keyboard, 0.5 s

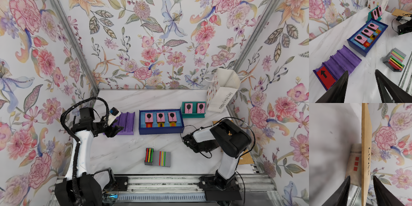R 401 814 352, 90 33 30, 33 -94 3, 52. L -206 670 397, 57 63 52, 68 0 -74, 62. Camera 881, 0 77 64, 100 0 0

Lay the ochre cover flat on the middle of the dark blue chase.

R> d24 f7 w9 q1
